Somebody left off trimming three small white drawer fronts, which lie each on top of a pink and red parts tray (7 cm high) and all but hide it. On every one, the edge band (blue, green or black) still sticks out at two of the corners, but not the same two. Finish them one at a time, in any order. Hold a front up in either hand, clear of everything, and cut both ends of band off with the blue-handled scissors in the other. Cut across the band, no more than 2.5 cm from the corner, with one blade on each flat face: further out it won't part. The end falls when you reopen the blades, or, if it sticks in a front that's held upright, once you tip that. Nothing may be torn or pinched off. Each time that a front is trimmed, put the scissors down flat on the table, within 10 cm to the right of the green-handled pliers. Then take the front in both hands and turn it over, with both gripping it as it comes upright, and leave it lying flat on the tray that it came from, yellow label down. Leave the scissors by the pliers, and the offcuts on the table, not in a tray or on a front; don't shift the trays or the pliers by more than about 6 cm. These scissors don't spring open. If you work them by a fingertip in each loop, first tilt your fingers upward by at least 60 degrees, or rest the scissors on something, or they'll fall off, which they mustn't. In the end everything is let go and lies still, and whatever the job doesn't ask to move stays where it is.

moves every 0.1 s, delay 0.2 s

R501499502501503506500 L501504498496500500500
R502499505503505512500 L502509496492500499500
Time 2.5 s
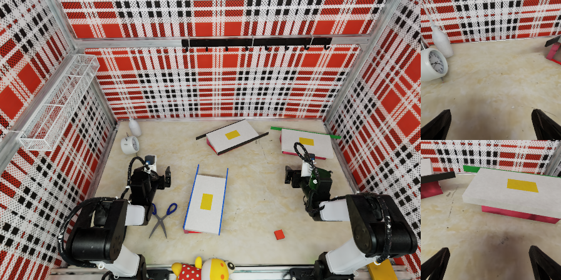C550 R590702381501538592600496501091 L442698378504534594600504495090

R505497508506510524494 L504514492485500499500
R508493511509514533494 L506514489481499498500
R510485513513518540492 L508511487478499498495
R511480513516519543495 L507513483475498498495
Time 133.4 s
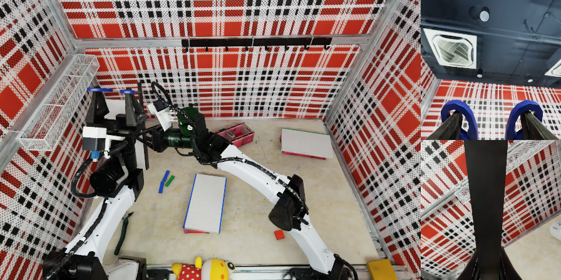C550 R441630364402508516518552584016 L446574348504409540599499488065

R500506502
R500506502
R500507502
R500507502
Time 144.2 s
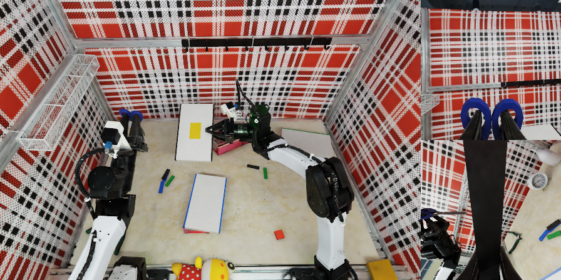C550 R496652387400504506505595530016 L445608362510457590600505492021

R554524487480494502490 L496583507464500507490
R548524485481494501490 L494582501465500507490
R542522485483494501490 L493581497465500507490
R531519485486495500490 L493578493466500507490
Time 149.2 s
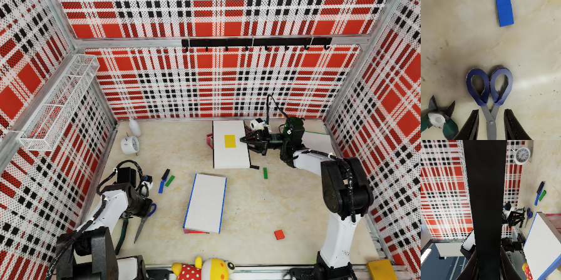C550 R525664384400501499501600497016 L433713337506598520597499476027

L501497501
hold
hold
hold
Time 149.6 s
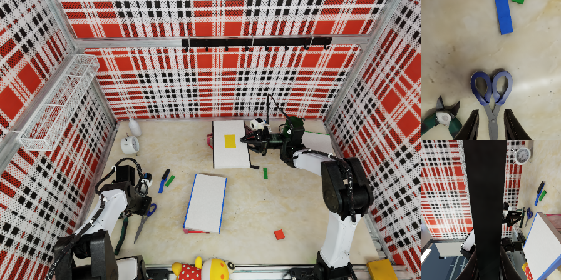C550 R525664384400501499501600498016 L433710338505597522597500476027

hold
L510498507501498495500
L519496512503497490500
L535493522505493480508
L548492529506491472508
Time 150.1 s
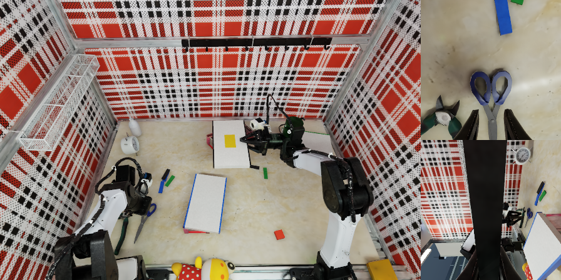C550 R525664384400501499501600498016 L433710339506597523597499477027

L555488536506489466510
L558484539507488463506
L558478541506488461509
L558475541505488459506
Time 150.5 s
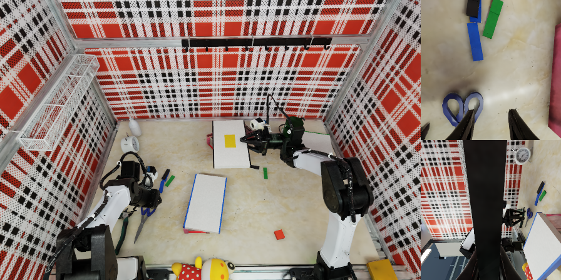C550 R525664384400501499501600498016 L445708346527592529596477483039

L556469542503490458509
L555466541503492458506
L553460540502495458510
L552456538501497458507
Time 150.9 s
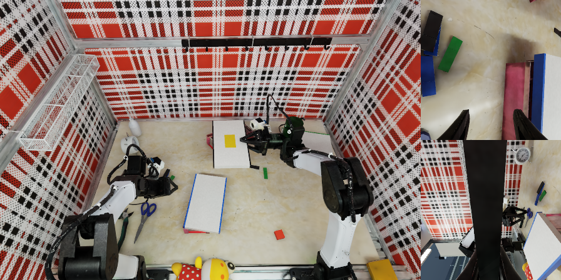C550 R525664384400501499501600498016 L460702357553576536583445493050

L550450537500500458510
L548447535499503458507
L545442532498507459509
L542440529497510460505
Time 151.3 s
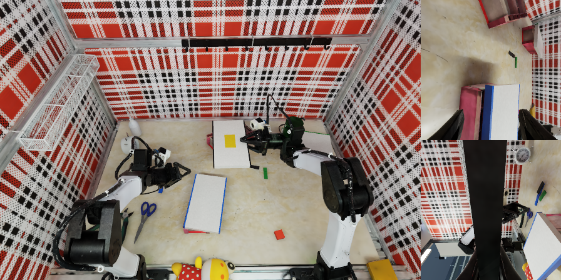C550 R525664384400501499501600498016 L474692368575552540557418499063

L539439525497513464500
L536440520497515467500
L535446514498517474500
L534453509498518479500
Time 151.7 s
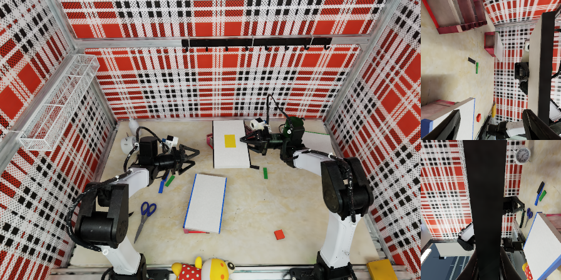C550 R525664384400501499501600498016 L485678379591524534524403502069

L536465505499519485500
L538476502500519490500
L536488499500517494489
L533495497500515497489
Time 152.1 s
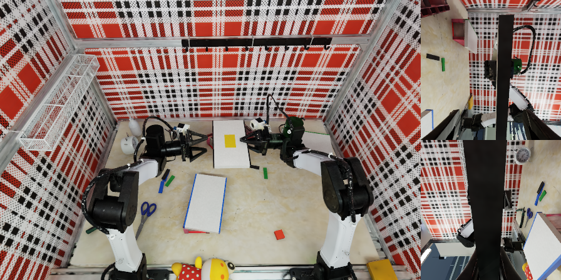C550 R525664384400501499501600498016 L495666384598505519504400503069

L525500496500511498476
L520502497501509499481
L512504497500506499460
L508504498501504499460
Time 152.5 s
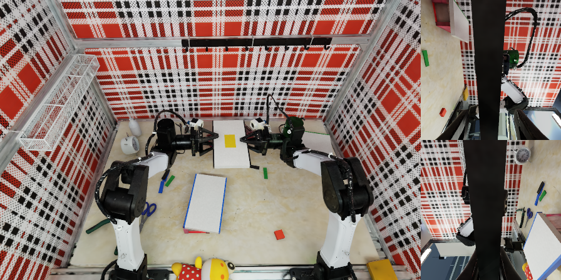C550 R525664384400501499501600498016 L505663384600501505501400503045

L505505498500502500474
R500502500 L504504498500502500485
R500502500 L504504498500502500485
R500502500 L504504498500502500485
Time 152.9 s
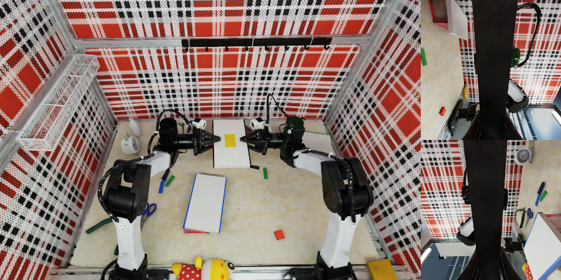C550 R525663384400500499500600498016 L506663384600501503501400502016

R500502500 L504504498
R500502500 L504504498
R499502499505500500490 L503504498506502500490
R499502499511500500490 L503504497512501500490
R500502500522500500490 L502504497523501500490
R500502500531500500490 L502504497532501500490
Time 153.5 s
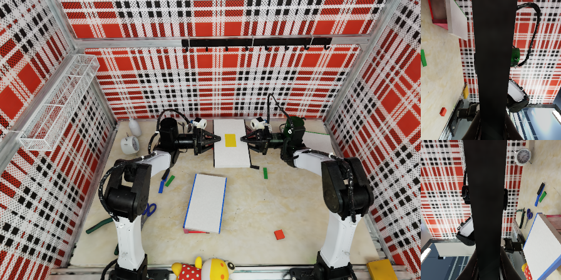C550 R526663384400500499500600501016 L506663385600501503501400499016

R500502500544500500490 L502504497544501501490
R499502499553500500490 L502504497553501501490
R500502499559500500490 L502505497559501501490
R500502499562500500490 L502505497562501501490
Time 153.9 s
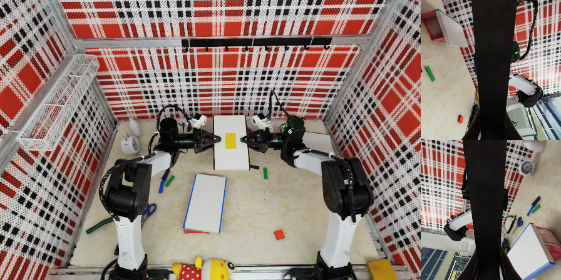C550 R526663384400500499500595531016 L506663385600500503501405469016

R500502499563500500490 L502506497563501501490
R500502499563500500490 L501506497564501502490
R500503499563500500490 L501507497564501502490
R499503499563500500490 L501507497563500502490
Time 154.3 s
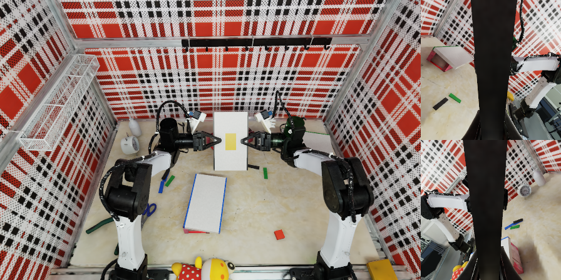C550 R526663384400500499499561579016 L507662385600500503502439421016

R499503499563500500490 L501508498563500501490
R499503499562500500490 L501508498563500501490
R499503499563500500490 L501508499563499501490
R499503498563500500490 L501508499563499501490
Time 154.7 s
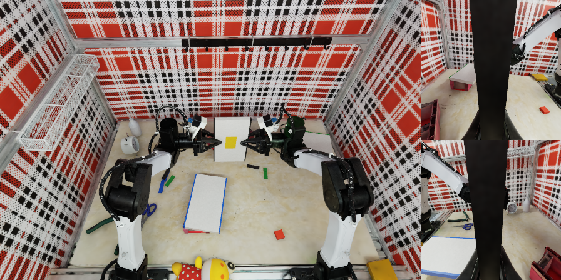C550 R526663385400500499499502600016 L507662384600500502502498400016

R499503498563500500490 L501508499563499501490
R499503498562500500490 L500508500563499501490
R498503498562500500490 L500508500562499501490
R498504498562500500490 L500508500562498501490
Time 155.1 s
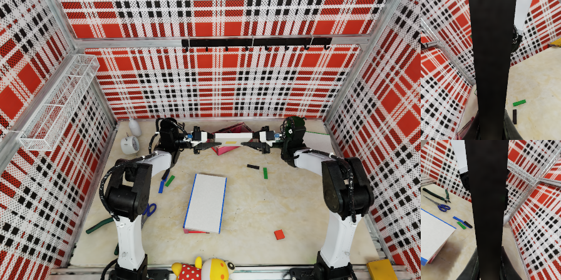C550 R526663385400499499500442582016 L507662384600500502502558418016

R498504498556500500490 L500508501556498501490
R498504498550500500490 L500508501550498501490
R498504498539500500490 L500507501540498501490
R498505498531499500490 L500507501531498501490
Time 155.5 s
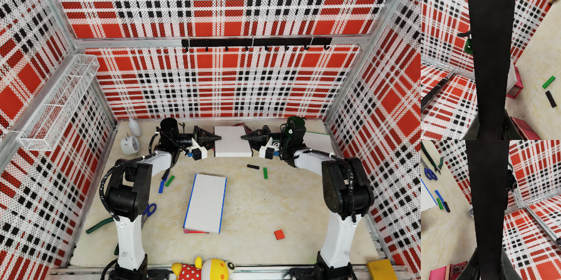C550 R526663385400499499500406535016 L507662384600499501501594465016

R498505498519499500490 L500507501519498501490
R498505498510499500490 L500507501510498501490
R498505498503499500490 L500507501503498501490
R498505498 L500507502
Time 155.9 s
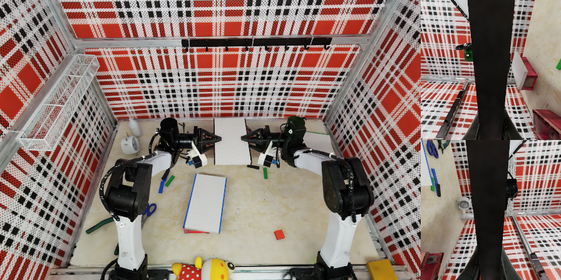C550 R526663385400499499501400503016 L507662383600499501501600497016

R498505498 L500507502
R498505498 L500507502498498501490
R498505498 L500506501498498501490
R498505498 L500507501497498501490
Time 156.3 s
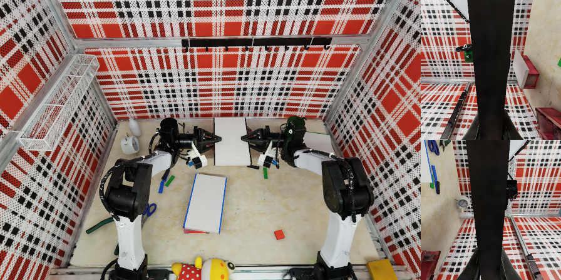C550 R526663385400499499501400500016 L507662383600499501501600500016

R498505498 L500506501497498501540
R498504498 L500506501497498501540
R499505499 L499506501497498501540
R501507501497501499490 L497503501498499500516
R502507503497502499490 L497500502499499500510
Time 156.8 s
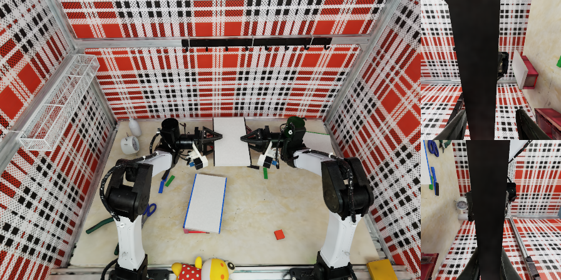C550 R525662384400499498501400499016 L508664383600500501500600500057

R502507503497502499490 L497498501
R502507503498502499490 L498498501
R502506503 L499498500
R501504502 L499498500
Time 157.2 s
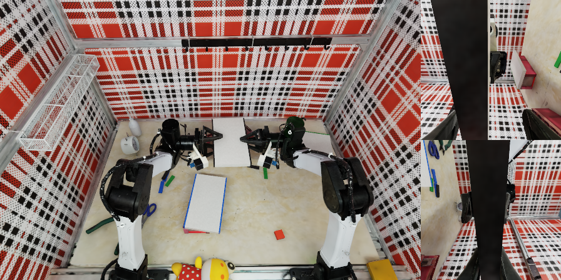C550 R525663384400499497501400500016 L508664383600500501500600498069

R500502501 L492498500500498499500
L486498500500495499500
L474497499501491500500
L464491499503488500500
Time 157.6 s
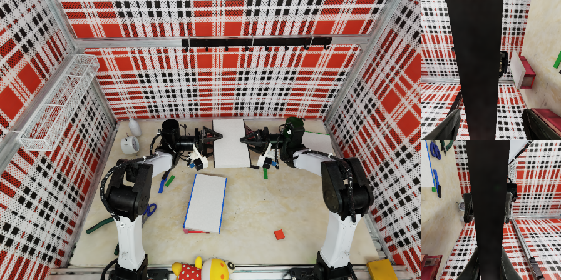C550 R525664384400500497500400502016 L507666383600501502500600497069

R500502505500503500490 L457482500506486499500
R499505508500506500490 L454478502508485499500
R498510516500512500490 L456481508508486499500
R497514523500517500490 L459484512507487500500
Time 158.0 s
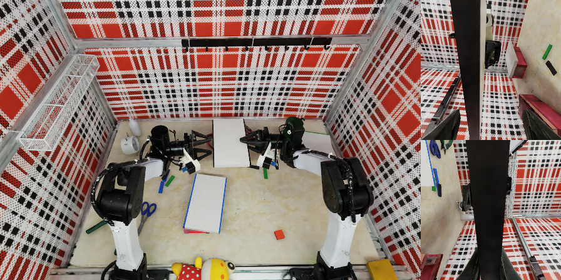C550 R525664384400500499500400502016 L496668383599502515499600492069

R496519532501524500490 L467485512506490500500
R495522538502529500490 L474486509506492500500
R495523540503532501490 L485485503506496500500
R497520542505534501490 L493485500506498500500
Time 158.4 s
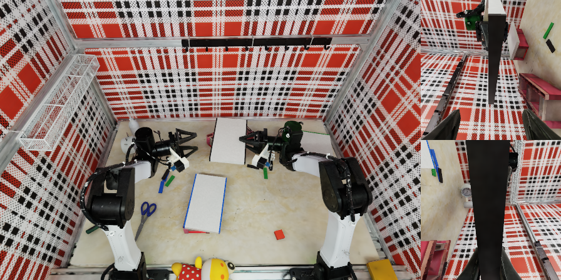C550 R525670391401502517499400505016 L483668387596502529500600493069

R500515542506535501490 L497485498505500500500
R503509542508535502490 L498485498505500500500
R505504540510536502490 L499485497505500500500
R507501539511536503490 L498485498505500500500
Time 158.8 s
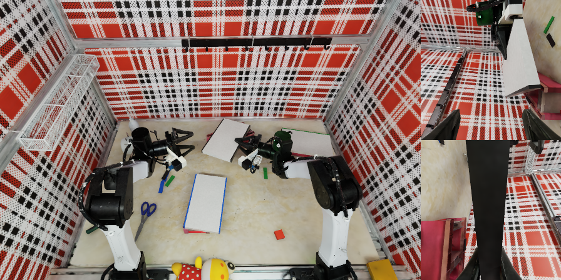C550 R523684401412509546496401511016 L481668388595502531500600493069

R509498534512535504490 L499487498505500500500
R511494531513533505490 L499491499504500500500
R512490526514529506490 L499495499
R512486523515525506490
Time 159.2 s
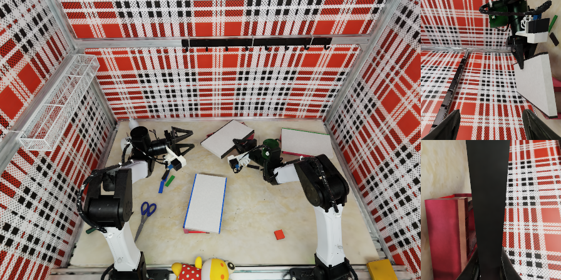C550 R523696410432515572493401514016 L480665388595501531500600497069

R510484519516519507490
R509489517514516507490
R509492514512512507490
R509495513509509506490
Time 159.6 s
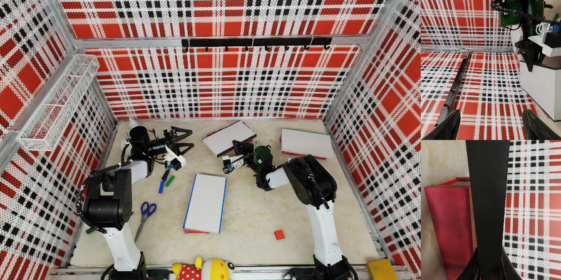C550 R524701413446512583493401510016 L480664388595500531501600498069

R509497512507507506490
R509500512506507505490
R509500511505506504490
R508501510504506503490
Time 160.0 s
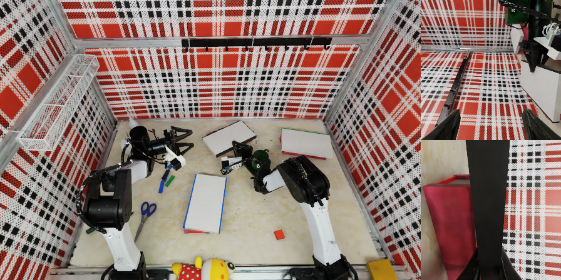C550 R524703413449506586496400505016 L480664388595500531500600498069

R508500509503506502490
R508500509503506501490
R508500509503505501490
R508500509503505501490
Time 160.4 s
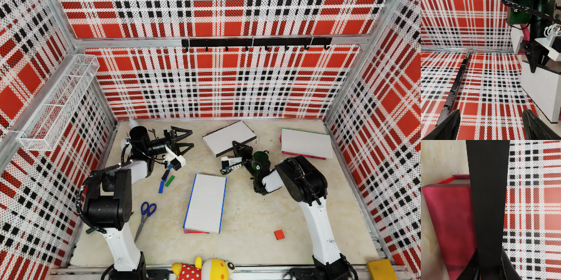C550 R524703414449504586499400504016 L480664388595500531500600498069

R508500509503505501490
R508500509503505501490
R508499508502505501490
R507499506502504500490
R507499505501504500490
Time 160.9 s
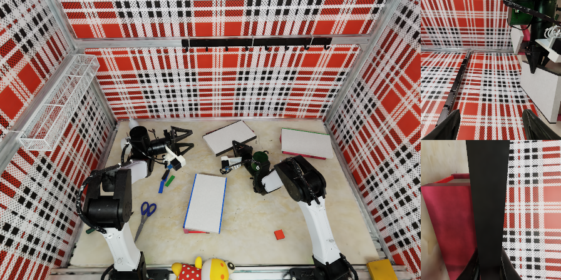C550 R524703415450503587500400503016 L480664388595500531501600498069

R506499505501503500490
R505499504
R504499502
R503499502
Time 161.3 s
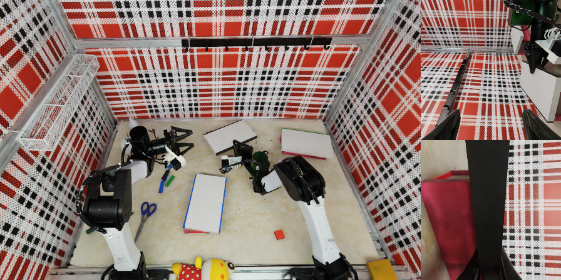C550 R525703415453502588500400502016 L480664388595500531501600498069

R503499501
hold
R496499498
R495499497
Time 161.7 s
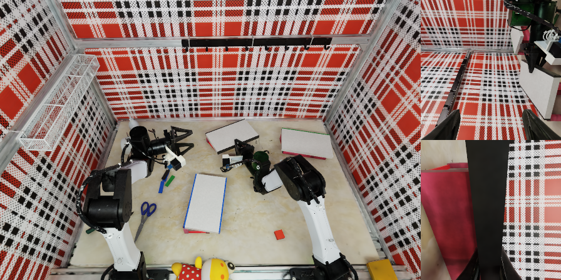C550 R527703417455502589500400502016 L480664388595500531500600498069

R495499497
R495499497
R495499497
R495499497
R496499497
R496499497
R496499498
R497500498
R497499498500499500514
R498499498500499500514
R498499499500499500533
R499498499500500501521
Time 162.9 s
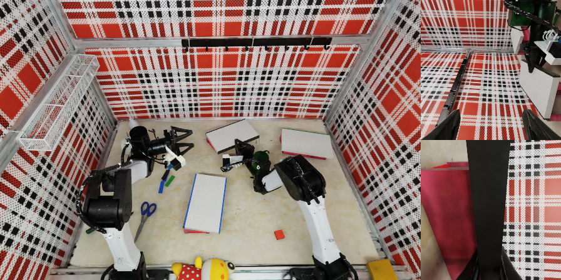C550 R527703417455502589499400502022 L480664388595500531500600498069

R500498499499500502531
R500498500499500502521
R503498495496500506511
R505498490492501510500
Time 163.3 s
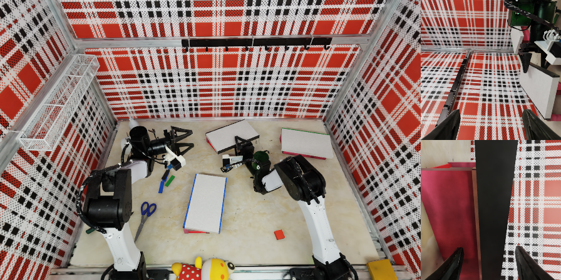C550 R527703417455502589498400501063 L480664388595500531500600498069

R510498481486501517500
R512492476482502524500
R514484475480503529500
R513483475479504532500
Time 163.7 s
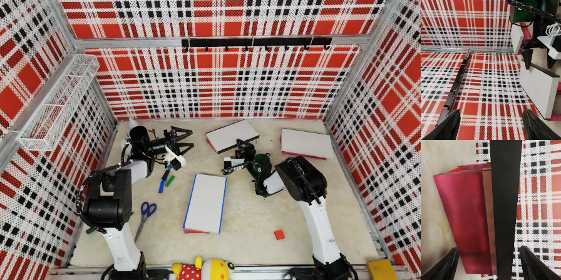C550 R529707412455507589506401511069 L480664388595500531500600498069

R512479478478504533500
R510476481478504534500
R508473486480504531500
R506472489483503528500
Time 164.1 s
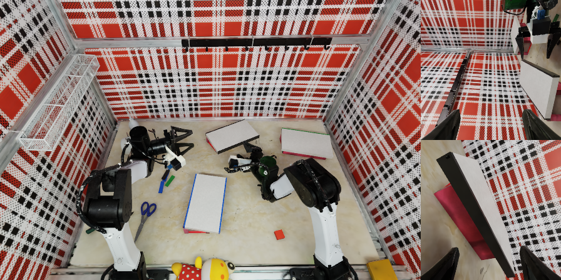C550 R532700404455511589534410528069 L480664388595500531500600498069

R505481492485503522500
R504490493486502518500
R504501495488502511500
R503505496491501506500
